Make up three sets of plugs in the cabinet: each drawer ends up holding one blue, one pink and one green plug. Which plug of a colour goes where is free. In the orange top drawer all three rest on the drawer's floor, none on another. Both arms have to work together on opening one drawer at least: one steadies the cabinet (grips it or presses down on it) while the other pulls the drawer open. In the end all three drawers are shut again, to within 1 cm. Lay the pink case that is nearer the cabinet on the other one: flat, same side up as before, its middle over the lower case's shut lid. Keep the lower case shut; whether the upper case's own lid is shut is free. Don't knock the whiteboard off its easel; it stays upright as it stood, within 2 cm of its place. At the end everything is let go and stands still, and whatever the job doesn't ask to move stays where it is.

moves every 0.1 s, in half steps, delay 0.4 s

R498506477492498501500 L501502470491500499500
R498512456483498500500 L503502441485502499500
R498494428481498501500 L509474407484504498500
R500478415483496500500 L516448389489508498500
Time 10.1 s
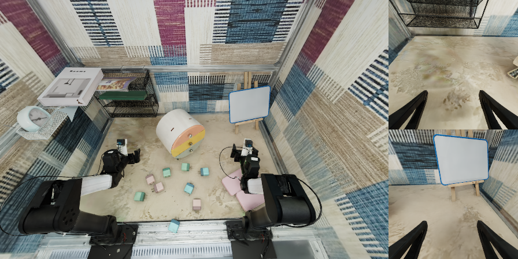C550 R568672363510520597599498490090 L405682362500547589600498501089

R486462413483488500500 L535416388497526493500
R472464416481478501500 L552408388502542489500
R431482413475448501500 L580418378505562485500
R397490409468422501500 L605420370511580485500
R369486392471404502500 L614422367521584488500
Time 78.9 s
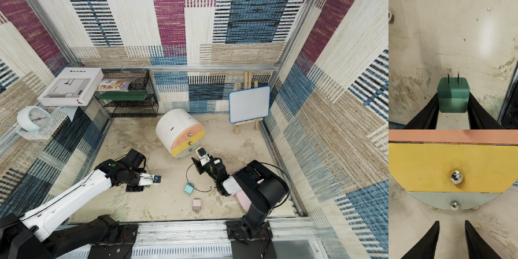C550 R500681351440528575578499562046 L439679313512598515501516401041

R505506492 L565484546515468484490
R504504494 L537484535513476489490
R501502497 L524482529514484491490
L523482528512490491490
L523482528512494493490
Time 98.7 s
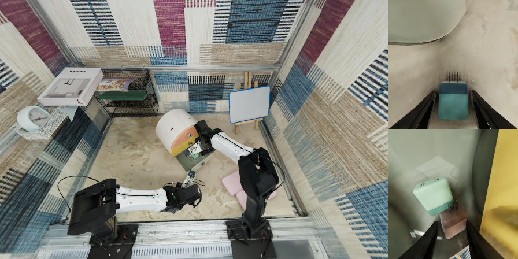C550 R509682364484593534456462582050 L492699311520583552592502460054

R592400377484592547500 L473448478496502512489
R593424351477608558500 L482412487509516529490
R588440342474616566500 L502384499519532540490
R580458339475622574500 L534366534525548555490
R571472338474626578500 L542364561526556567490
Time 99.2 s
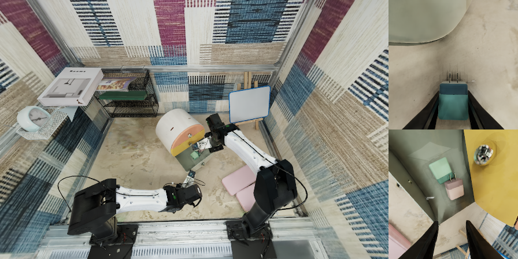C550 R522665358482591536478460589050 L491698310519584551592504460041

R558494348476622582500 L530388579506550566490
R545508361478614583500 L505418581484544566490
R526516406484584564500 L464456586460530558490
R512512448489554543500 L444480583439520549490
R500512483490530525500 L423524568422510538490
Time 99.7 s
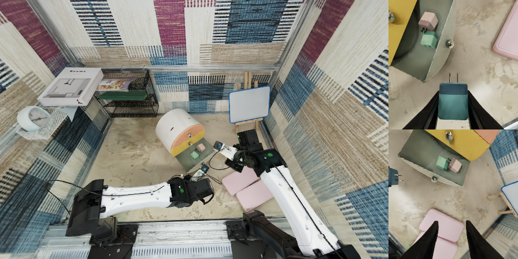C550 R541650329475584548556472578050 L502674315515580558579526444041

R499518492490516514500 L412556555413504529490
R499516492493510509500 L425564522429502521490
R500514494496506506500 L449554500449504513490
R498514494496504506500 L475526473467506508490
R498514494497504503500 L498504467479510502490
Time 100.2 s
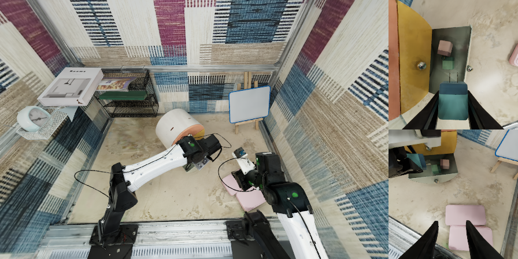C550 R546648315473577558588496547050 L501663340500591541568530433041

R499510496 L503496475487508499490
R499504498 L500500478489506498490
L500500483490504497490
L501500485490504497490
L499500487493504498490
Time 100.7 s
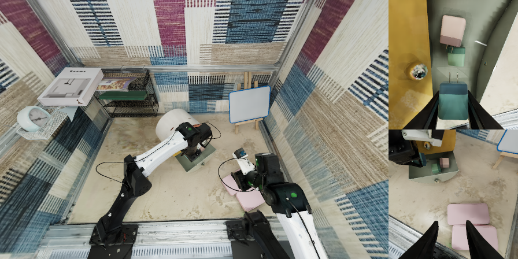C550 R546650314472577557590500545050 L492671345491598519567520429041

L498498490
R503498503 L498498494
R503498503 L499498496
L497496499
L498494501
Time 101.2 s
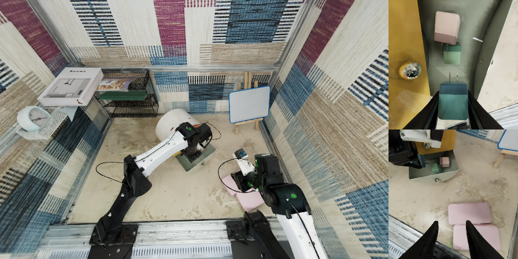C550 R546651314472578557590501544050 L493671344493598516566517427041

L498494501
L498494501
L501492502
L501488504
L501488504
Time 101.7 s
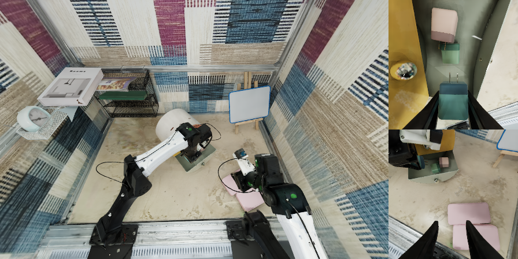C550 R546650314472577557590500544050 L493672343492599514566516426041

L501488504
L501490504
L501492504
L501494504
hold
hold
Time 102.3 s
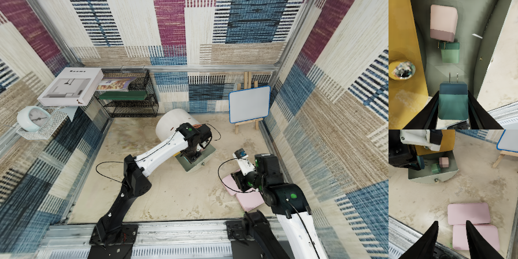C550 R546650314472577557590500544050 L492672343492599514566516426041

hold
hold
hold
L501514504502498499490
L503524507503498497490
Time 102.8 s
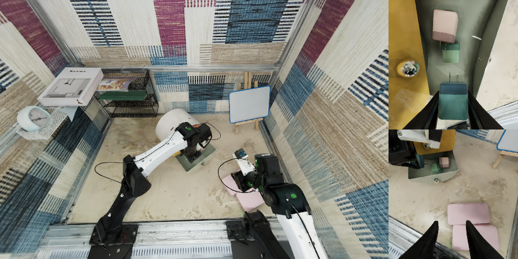C550 R546650314472577557590500544050 L493671343493599515566516426041

L497546508
L492558514
L494562517505500496490
L494562524506498493490
L495552526506498493490
L496540523504498494490
L501522519505500496490
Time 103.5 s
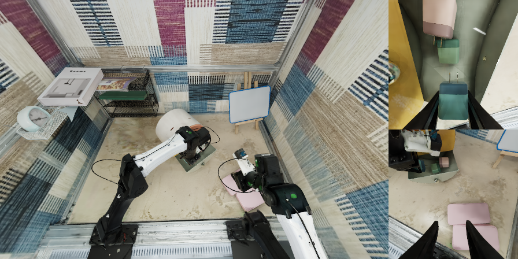C550 R546650314472577557590500544050 L491677342491599514565516426041

L500512511
L498508505
L494506500
L493500498499500503514
L490494495497500503510
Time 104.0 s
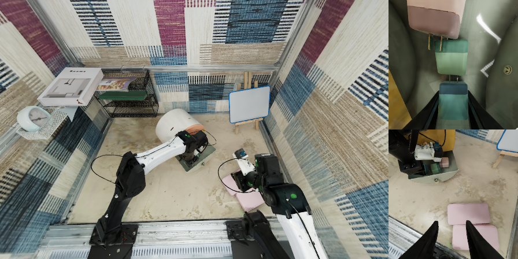C550 R546650314472577557590500544050 L490685344493599515566516427041

R485502540511498502500 L493468488497498503507
R473504581525496503500 L497444482498496505500
R443532614531490508495 L499422470498496505500
R419552629534486511495 L494414457496494506500
R400564613534484517500 L459430421490494508500
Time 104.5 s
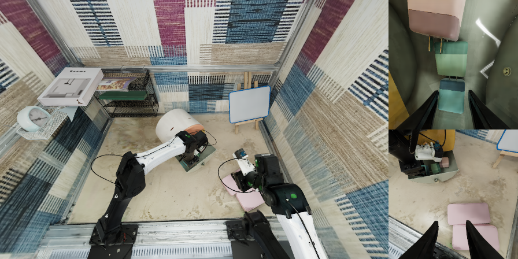C550 R546650314472577558590499544050 L490685344493599515566516427051

R394560598536484523500 L423440394485492510500
R395554566535484525500 L382442393484488504500
R398548541533484526500 L366438408489484494500
R422534519526488522500 L383452433491484488500
R447522507515492518500 L401470459493484488500
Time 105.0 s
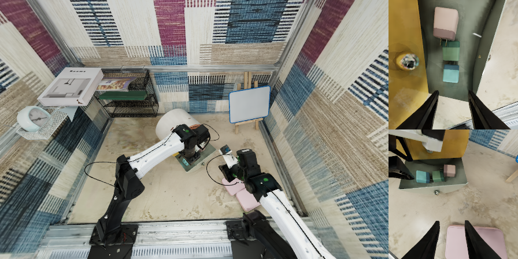C550 R533666330463571559584498555046 L489669339494598516567516428051

R473496513513500512500 L449496479493490492500
R483488513510502509500 L482520486491496499500
R490492508505502507500 L503526492492500501500
R495500504 L506528493492500501500
R498504501 L507526495492502501500
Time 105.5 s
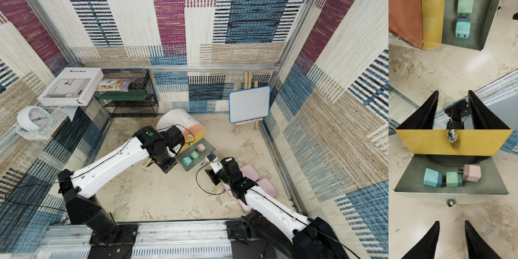C550 R518680332450562560577500564046 L465654324497599514573512433051

R498506501 L505524496492502501500
R499506498 L505520496494500502500
R499506498 L504518499
L503514501
L503510501
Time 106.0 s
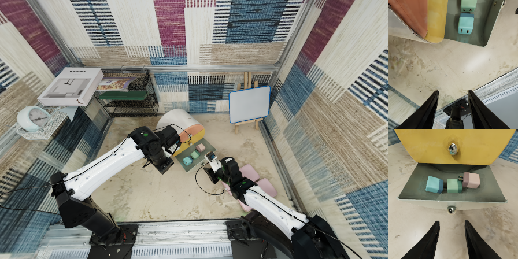C550 R517678334448558562577500564046 L463654323498599513575510434050

hold
hold
hold
hold
R487500518508502505500
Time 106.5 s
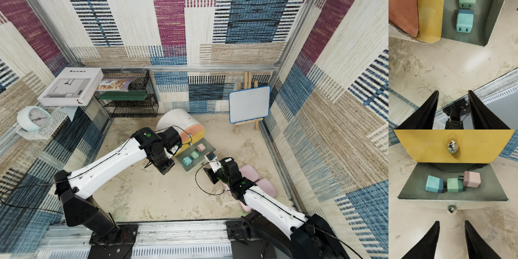C550 R516679334448559562577501564046 L464657323497599511574510434050

R477500535519502510500
R459504554525502516500
R446496572533502524500
R432470590542502531500
R424444604550502536500
R421432607551502538500
R418426610552502540500
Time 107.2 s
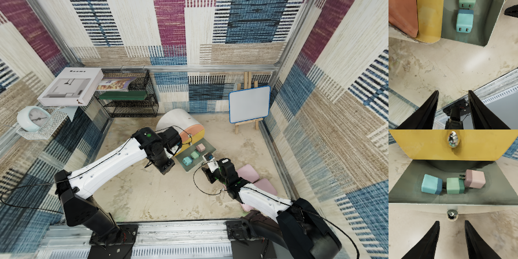C550 R514683336447557563577500564046 L464657323497599511574510434050

R426434599543502533500
R436448584533502524500
R452460565520502514500
R462476551509502507500
R476486533
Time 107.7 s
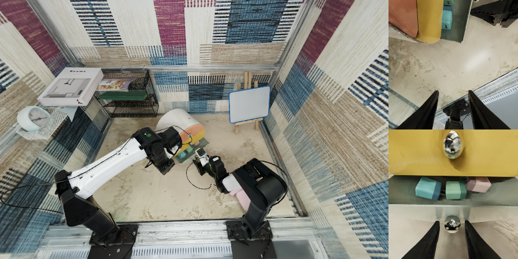C550 R500689353441538571577501564046 L464657323497599511574510434050

R485496523
R490498514
R490496514503500501500
R503496492503496501500
R515496473503494501500
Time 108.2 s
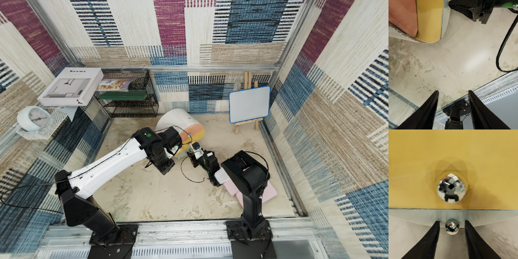C550 R493685362439528575578500563046 L464657323497599511574510434050

R552516467492496495500 L542502503500516489500
R584530472480496486500 L584504507502532478500
R616518518471502485540 L642518502504556464500
R636518547463506482540 L682528501504574456500
R649522542454506481523 L704534495506586448500
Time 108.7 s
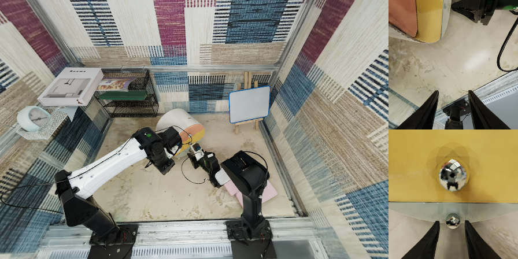C550 R494688359439530574577501563046 L464657323497599511574509434050

R652524523446502482500 L714534494507590444500
R648516491442498483500 L712534494511590438500
R644510467439496487500 L712534494511592434500
R627500441440492489500 L702546502514590430500
R616492424440490493500 L696556513517590427500
